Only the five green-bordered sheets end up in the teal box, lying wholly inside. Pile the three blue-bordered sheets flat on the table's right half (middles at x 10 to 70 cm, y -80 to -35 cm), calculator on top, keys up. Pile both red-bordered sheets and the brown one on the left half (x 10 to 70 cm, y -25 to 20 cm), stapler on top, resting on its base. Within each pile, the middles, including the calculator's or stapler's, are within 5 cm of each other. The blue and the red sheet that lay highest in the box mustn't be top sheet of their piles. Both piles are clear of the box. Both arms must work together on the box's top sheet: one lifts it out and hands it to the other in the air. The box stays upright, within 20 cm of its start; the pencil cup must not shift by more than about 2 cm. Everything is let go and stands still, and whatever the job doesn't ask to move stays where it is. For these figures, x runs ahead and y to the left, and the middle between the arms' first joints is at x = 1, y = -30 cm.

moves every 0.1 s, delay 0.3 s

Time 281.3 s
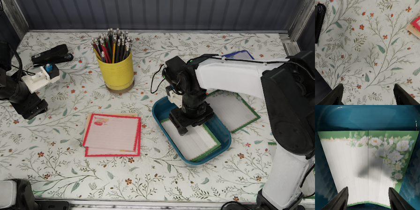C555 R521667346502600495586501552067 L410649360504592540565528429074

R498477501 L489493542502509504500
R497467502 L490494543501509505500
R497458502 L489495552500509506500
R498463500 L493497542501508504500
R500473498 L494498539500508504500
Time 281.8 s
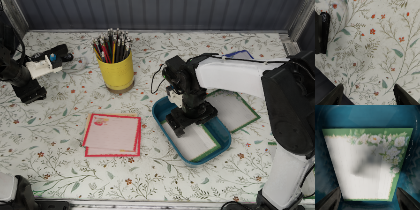C555 R521666346502600494586501552085 L407650374501594535554529421074

R501483496 L495498541499509504500
R501487497 L494498551498510505500
R499488499 L497500540499508503500
R498488500 L497501537498509503500
R498488501 L496501537497509504500
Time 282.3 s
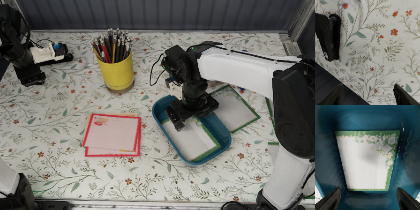C555 R521658346502600494586501552085 L402651390495595531546530416074

R498488501 L495501545497510505500
R499491501 L497504537498508503500
R499496500 L499505528497508502500
L499504523496507502500
L499502525497506502500
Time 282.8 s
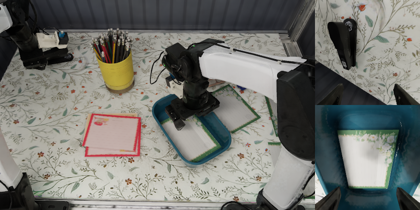C555 R521656346501600495586502552085 L398652406488595528536531412074

L500504523498506501500
L502505517498505500500
L502506513498505499500
L503505513499504498500
L503504514499504498500
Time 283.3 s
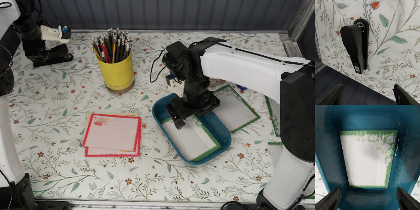C555 R521655346501600495586502552085 L396653415484595525529529409074

L503505514500504498500
L503505514500504498500
L505506510499504498500
L505505509500503497500
L506505506500503497500
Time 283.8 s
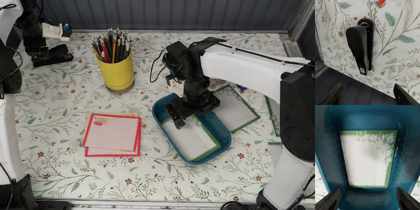C555 R521655346501600495586502552085 L395653418482596523526528408074

L506505505501503496500
L505504506502503496500
L505504507502503496500
L505504506501502497500
L504504505501501497500
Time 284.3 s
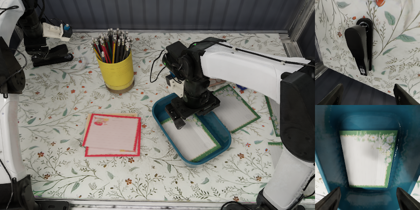C555 R521655346501600495586502552085 L395653419481596522525526407074

L503503504
L502500502
L500498502
L499498502
L499498501
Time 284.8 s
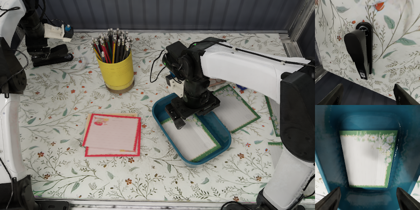C555 R521655346501600495586502552085 L397655420484596522524525406074

hold
hold
hold
R515501504500503499500 L498503503500505500500
R529500507500506499500 L497505507500510500500
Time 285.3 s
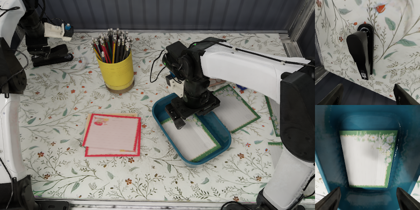C555 R521655346501600495586502552085 L397654420485596523524526406074

R541501509500507499500 L496506510500514500500
R545498509501507500500 L494516513500511500500
R542493510503505501500 L491526511499508500500
R540491510503504502500 L490533509499505500500
R541493510503504501500 L491533509500503500500
R542495509502504501500 L492531510
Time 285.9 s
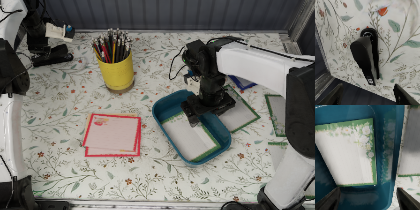C555 R534657349502600492591502541085 L397657424488596525513527405074

R540495508502503501500 L493530511
R540494509503503501500 L493528509
R540494509503503501500 L493525506
R540494509503503501500 L493521504
R540494509503503501500 L494514502
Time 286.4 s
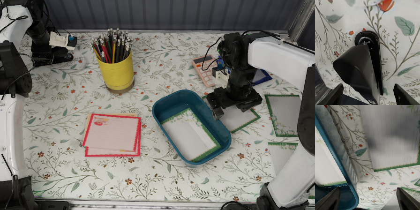C555 R552657353500600492596502530085 L396669427488596525509526404074

R539494511503503500500 L494510500
R538495513503503500500 L495508499
R539495515503503500500 L495506498499500500475
R541498514502504500500 L495507498498500500475
R541498513501504500500 L495506498499499500486
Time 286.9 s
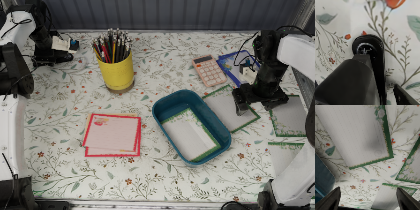C555 R570656356499600493598502519085 L395674429488596526509527404074

R540498514501504500500 L496505498499499499476
R540497514501503500500 L496506498499499499477
R540498512501503500500 L497507496498499500487
R540498510501504501500 L499506496
R539498509500504501500 L499506495
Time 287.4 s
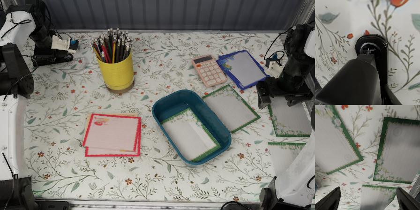C555 R590656362499600495600502507085 L394674430489595527509529405031

R535498509500504501500 L499506495
R524498507 L499506496497500500506
R510498503 L499505496
R501498500 L499505496
R497498500 L500498493
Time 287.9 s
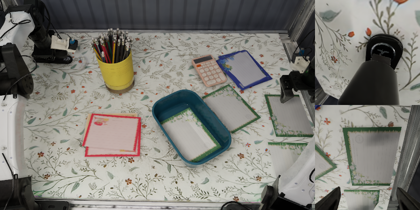C555 R606656365499600496600501497085 L394674430489595528509529405031

R497498500 L501492490
R497498501 L502488488
R498498501 L502487489
R498498501 L502483489
R498499501 L503480489
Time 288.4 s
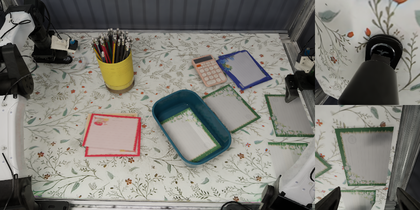C555 R608657365498600496600502497085 L394674430489596527509528404031

L503477488
L504475487
L504473488
L504471488
L504470491
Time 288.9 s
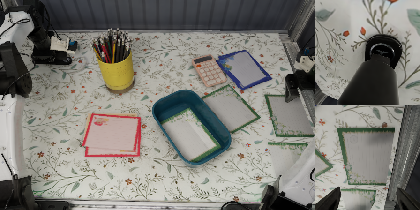C555 R608656365497600496600502498085 L394674428489596526509527404031

L504470492
L503470494
L503470496
L503470497503500500500
L503470497503500500500
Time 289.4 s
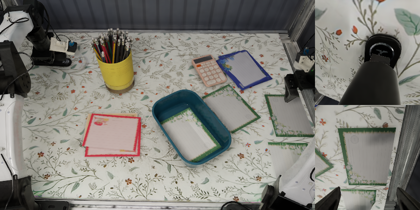C555 R607656365497600495600503498085 L394674426489597523509524403030

L503470500504500500500
L502471506506500501500
L501472512509500501500
L500475515510500501500
L500481514508500501500
